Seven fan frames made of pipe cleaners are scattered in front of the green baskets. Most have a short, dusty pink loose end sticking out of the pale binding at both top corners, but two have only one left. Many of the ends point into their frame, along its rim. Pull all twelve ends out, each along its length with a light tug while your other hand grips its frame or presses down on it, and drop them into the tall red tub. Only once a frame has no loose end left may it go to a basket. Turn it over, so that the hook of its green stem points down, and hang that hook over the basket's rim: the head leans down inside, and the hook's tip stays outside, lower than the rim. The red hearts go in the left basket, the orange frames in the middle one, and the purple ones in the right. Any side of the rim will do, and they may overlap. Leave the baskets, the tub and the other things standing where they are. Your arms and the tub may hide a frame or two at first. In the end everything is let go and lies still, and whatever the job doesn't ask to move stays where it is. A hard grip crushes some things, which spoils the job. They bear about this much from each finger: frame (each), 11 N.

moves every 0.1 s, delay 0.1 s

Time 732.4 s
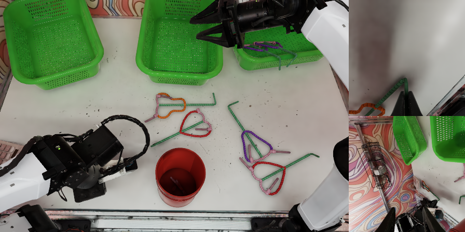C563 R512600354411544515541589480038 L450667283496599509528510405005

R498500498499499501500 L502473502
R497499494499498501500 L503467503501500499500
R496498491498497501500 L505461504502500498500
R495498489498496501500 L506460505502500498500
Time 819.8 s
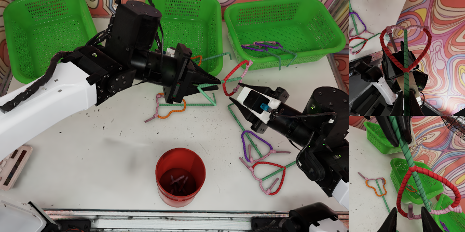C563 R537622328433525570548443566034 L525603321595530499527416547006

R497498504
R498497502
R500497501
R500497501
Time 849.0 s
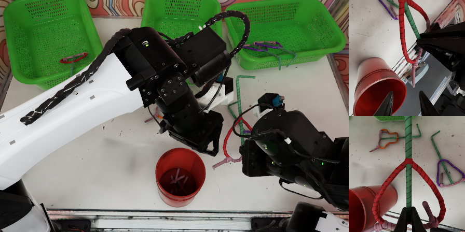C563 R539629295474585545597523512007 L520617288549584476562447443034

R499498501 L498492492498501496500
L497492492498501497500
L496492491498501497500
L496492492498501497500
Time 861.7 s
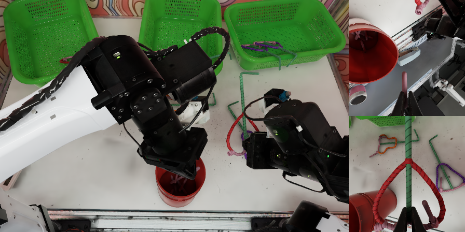C563 R542631299473584547596526509007 L510612274543583463577445468005

R498504500 L495499495496502502500
R496504500 L498496497
R496504499500497501500 L500496499
R495503499500497501500 L501496500
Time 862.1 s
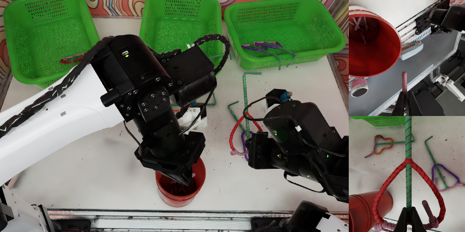C563 R544632299476585547597523509007 L509613272539582459579447468005

R495501500 L501498501
R494498501500498503500
R495498500
R496499500
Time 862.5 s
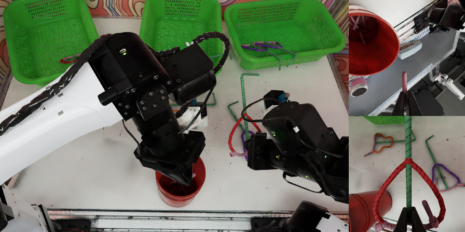C563 R543632299475585547597523511007 L509612272540582458578446468005

hold
hold
hold
hold
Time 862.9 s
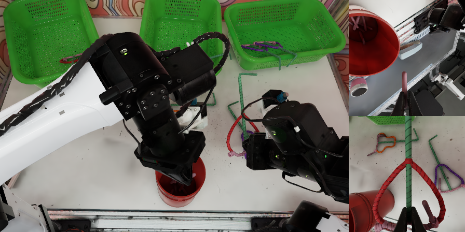C563 R542632299473584546596525512007 L509612272540582458578446468005

hold
R496499504501496500500 L499503501503501500500
R491498507503492502500 L499506502506501499500
R485494514507487503500 L498509503511501498500
R480490518510482505500 L497511503515502497500
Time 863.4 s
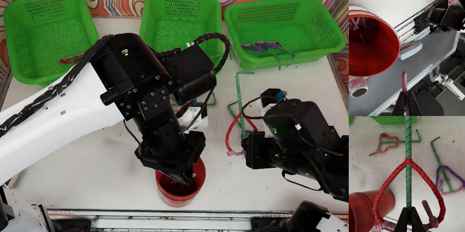C563 R541632300470583546595525516007 L509613272539582459578446468005

R478487522513479505500 L497506505520502495500
R477484523515478505500 L498503507522502494500
R477484523516477505500 L499504511524500494500
R478484522517476505500 L498506515525499495500
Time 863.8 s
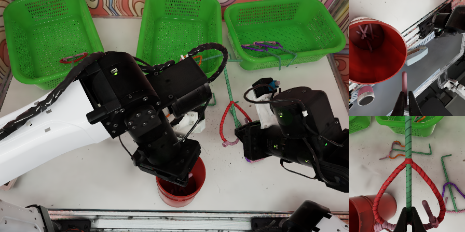C563 R537629306459577549590526534007 L507617272541586469576449459005

R479485521518476504500 L499506516525498495500
R479485518518476504500 L500503517524497495500
R482487512515481503500 L502499515519497495500
R484487510514483503500 L502499515517497495500
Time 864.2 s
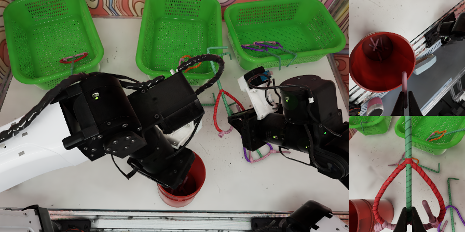C563 R534627312448569551581522554007 L506620274543589486574456450005

R486487509514484503500 L502500513515497496500
R487488509513485503500 L501501511514497496500
R489489508512487502500 L501501508512497496500
R490489507512488502500 L502502508510497496500
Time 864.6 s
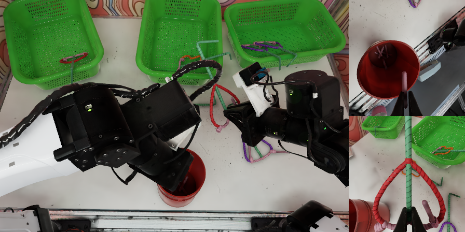C563 R531624315440562551573516566007 L506622276545589495574459446005

R491489507511489502500 L502503507508497496500
R492490507511490502500 L503503506507498496500
R493491506509491502500 L502501505507498496500
R494494503506494502500 L502497504506498496500
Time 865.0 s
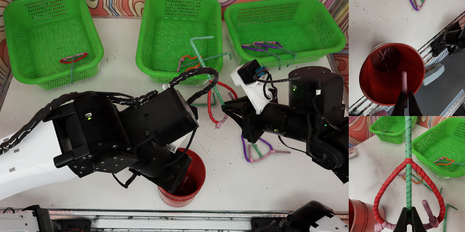C563 R530622317435557551567509574007 L505625277546589498574461445005

R495495502503496502500 L502495504506499496500
R495497501502497502500 L502494503505499497500
R496497501501497501500 L502495503505499497500
R497498501 L501495503505498498500
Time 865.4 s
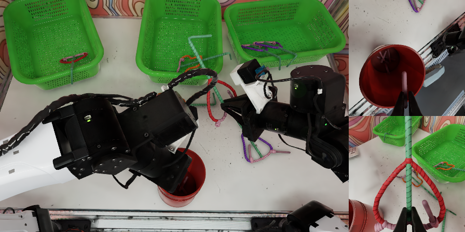C563 R529621318434554551564507576007 L506625277547588499574461445005

R498498500 L501495503505498498500
R498497500 L501496502504499498500
R499497500 L500497502502499498500
R499497501
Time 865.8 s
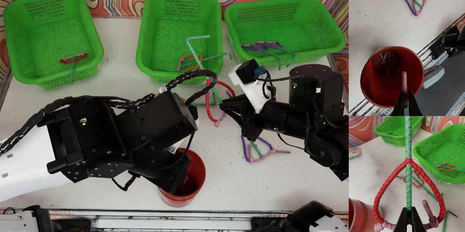C563 R529622318432554550563507577007 L506624278548588503573461444005

R499497500
R500498501
R500498501
R500498501
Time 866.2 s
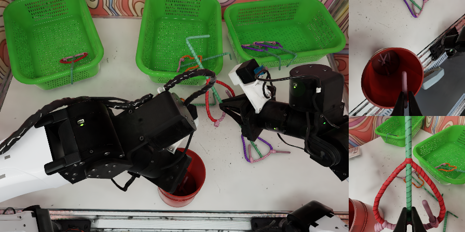C563 R528621318432554550563507577007 L506624278549587503573461444005

R500498500
R500498500
R500498500
R500498501
R500498501
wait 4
L500501500500500501534
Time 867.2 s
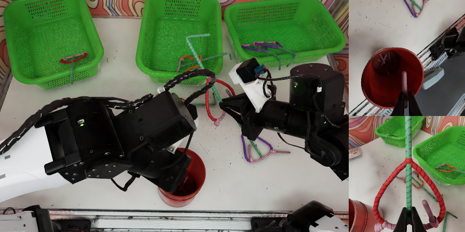C563 R528621318432554550563507578007 L506624278549587503573461444005

L500501500500500501534
L500501500500500500519
hold
hold
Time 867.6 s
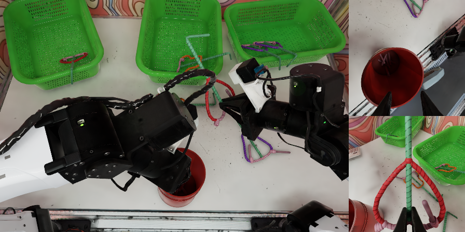C563 R528621318432554550563507578007 L506624278549587503573461444038

hold
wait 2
R501498504504498500500
R502495509509496501500
R508498517512496501500 L500491505499498499500
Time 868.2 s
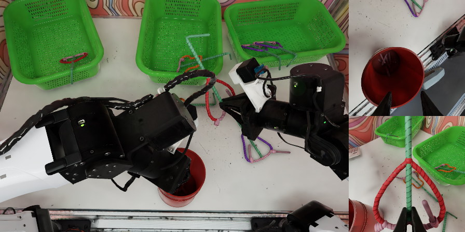C563 R529621319432553551563506578007 L506624278549587503573461444038

R512501523514495501500 L500482510498497497500
R511504518514494500500 L499470518495494494500
R507503511514492499500 L498462525493491491500
R502498504514490499500 L496464525492491491500
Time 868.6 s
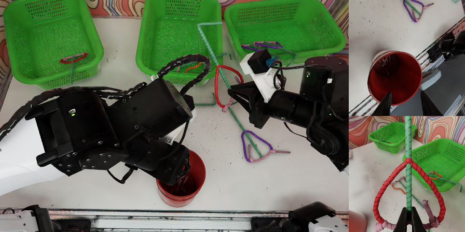C563 R534619327432546557563496577007 L506619282552585505574458448038

R500493501515489499500 L494467523490492491500
R499492498515488499500 L493468521489492490500
R500493497515489498500 L493467522489492489500
R499493495516488497500 L492466522490492488500
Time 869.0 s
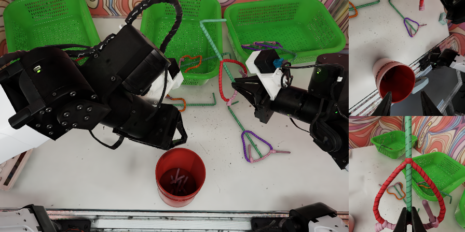C563 R535615329428538559557483581007 L504608293560580506575447461038

R498492493517488497500 L493465523490492488500
R498492492516488497500 L493467522490492488500
R498493492515489497500 L492467522490492487500
R498493492514490497500 L490468522490492487500
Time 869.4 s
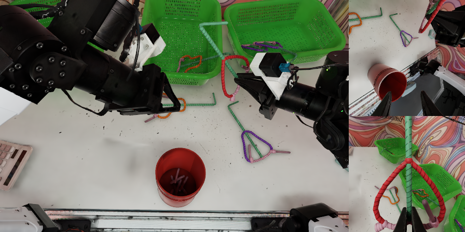C563 R536611329424531557549469581007 L500597302568573509572436474038

R498494492514491497500 L488466523490492486500
R498495492513491497500 L487466523491492486500
R498496493513492498500 L486467522491493485500
R498497493511493498500 L486467522491493485500
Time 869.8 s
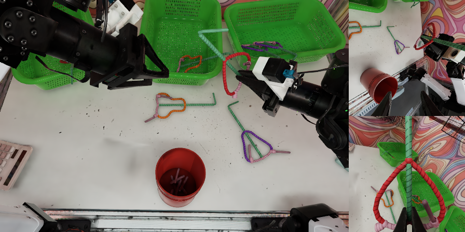C563 R536608329421525556542456579007 L495587313575564513566426487038

R498500494508494498500 L492476514493496489500
R498502494507494498500 L491475514493496488500
R498503495508494497500 L488474515492496487500
R498503496509494497500 L483469522492494485500
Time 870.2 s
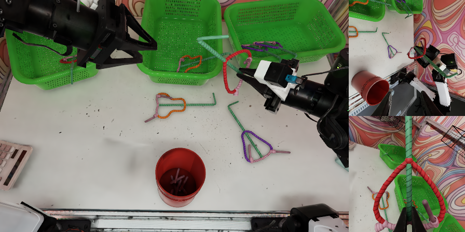C563 R535605328419521554537447576007 L491579320581557517558419496038

R497504498513493496500 L494475520487497484500
R497504500517491495500 L509483514482502484500
R497506500516492495500 L527498500482508490500
R498507498513493495500 L535509490483511495500
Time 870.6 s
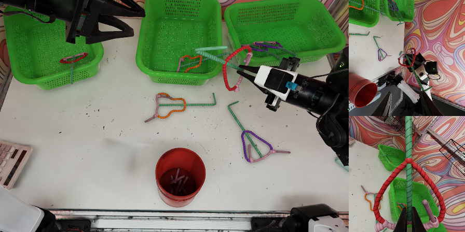C563 R535603329417517553531435569007 L488572328586548517547412508038

R499506497511494496500 L540515480485513499500
R500507496507495497500 L531508481490511499500
R501509497505496498500 L528508483492510499500
R501510497504496498500 L525509484492509500500
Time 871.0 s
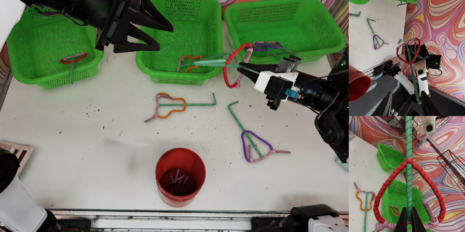C563 R535602330415513551525425561007 L499577324587549501549414514038

R501511497503497498500 L526510484492509501500
R500512497502497498500 L525510485492508501500
R500512496501497499500 L520509488493507501500
R500512497 L513505492495504500500
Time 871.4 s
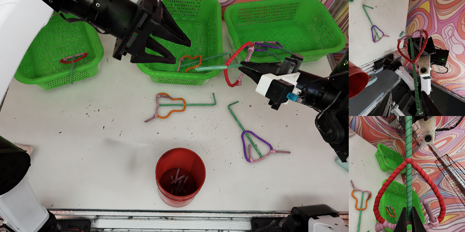C563 R535601330414511550523421557007 L506581320585551491552416515038

R500513497 L512502494494504499500
R500513497497499499500 L511501495493503498500
R500513497497499499500 L513501496492504498500
R500512498497499499500 L513501495491504498500
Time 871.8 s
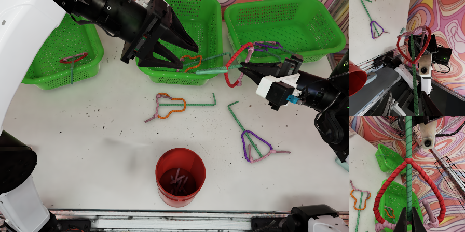C563 R535602329413511549522420556007 L509582319585552487553417516038

R500508498 L513499494491504497500
R500505499 L512500493490504497500
R500503499 L510499493491504497500
R500502500 L508498494493503497500
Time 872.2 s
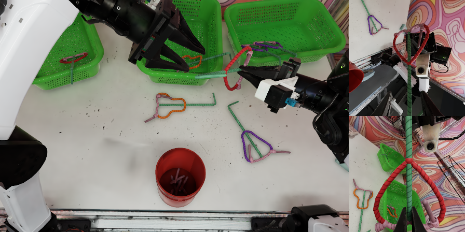C563 R535603329413512548521420557007 L512583318585550483553418520038

L505498495495503498500
L504497495496503498500
L504498495496502498500
L504499496497502498500
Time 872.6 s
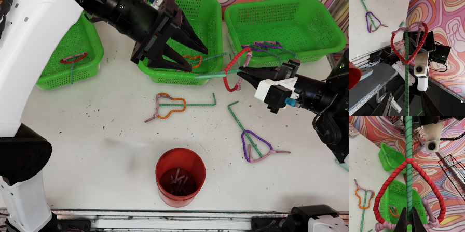C563 R535604329413512548521421558007 L513582318585549481553418522038

L503500496497502498500
L502501498
L501502499
L501502500
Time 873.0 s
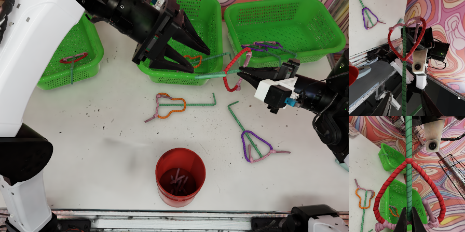C563 R535604329413513548521421558007 L513582317586547478551417523038

L500502501
hold
hold
hold
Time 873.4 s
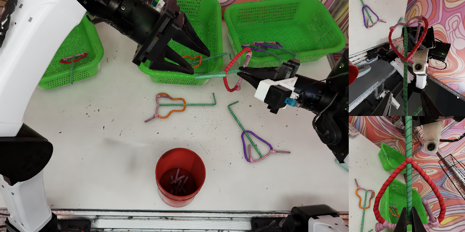C563 R535604329413513548521421558007 L513582317585547477552418523038

hold
hold
L505503498500499499500
L510506495500498497500
L513505493500497496500
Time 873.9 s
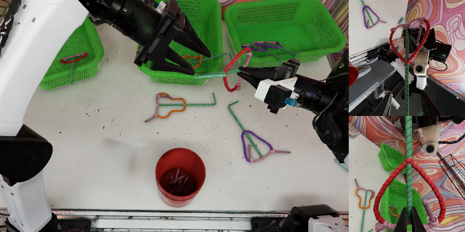C563 R535604329413513548521421558007 L514585317585547477552419525038

L513493492504497494500
L509482496507497493500
L507483499507497494500
L506487500505497496500
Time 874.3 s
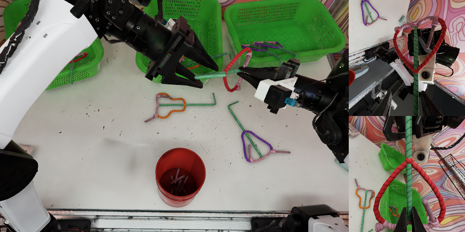C563 R535604329413513548521421558007 L518589315586545476550418528038

L505491499504498498500
L505492497504498499500
L505493497504498499500
L503494498504498499500
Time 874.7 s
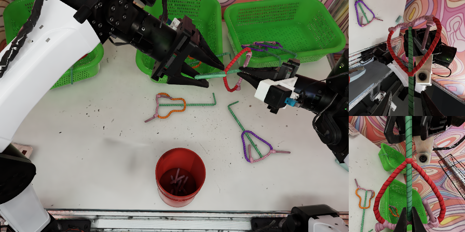C563 R535604329413513548521421558007 L521589315587543477548417528038

L502493498504498500500
L501491499505498499500
L500490499504498500500
L499490499504497500500
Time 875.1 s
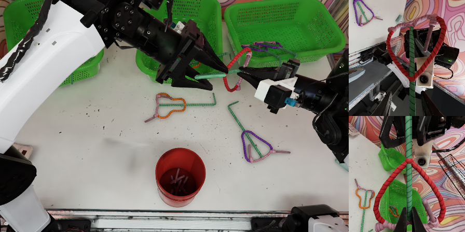C563 R535604329413513548521421558007 L523590314587543476548417528038

L498491500504497500500
L498491500504497500500
L497491500504498500500
L497491499504498500500
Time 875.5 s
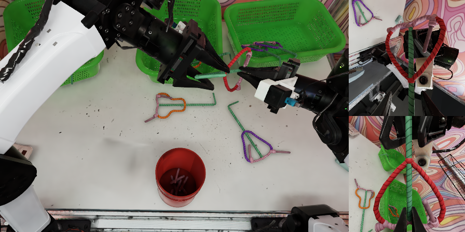C563 R535604329413512548521421558007 L523590314587543477548417528038

L497491498504498500500
L497491498503499499500
L498494499
hold
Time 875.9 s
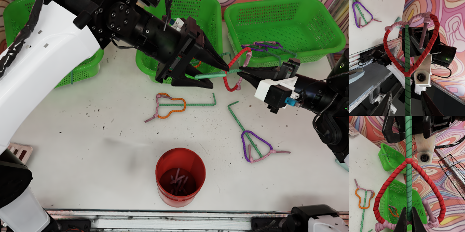C563 R535604329413512548521421558007 L522587313588543479548416526038

L501503502
L501503502
L501503502
L501503502
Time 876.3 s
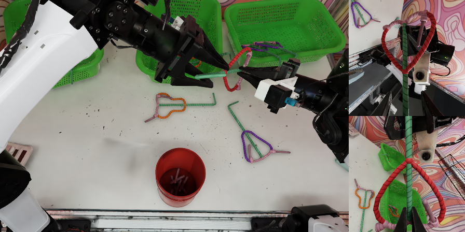C563 R535604329413512548521421558007 L522587313588543480547416525038

L501503502
L501503502
L501503501
L501503501
L501503501
L501503501
L501503501
L500503501
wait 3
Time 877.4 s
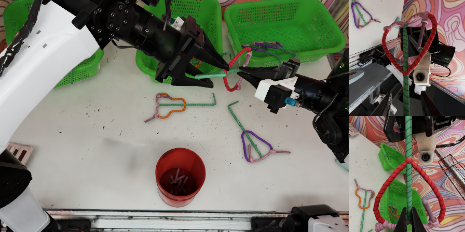C563 R535604329413512548521421558007 L522587314588543480547416526038

L500500499500500500470
L500500500500500500470
L500500500500500500484
hold
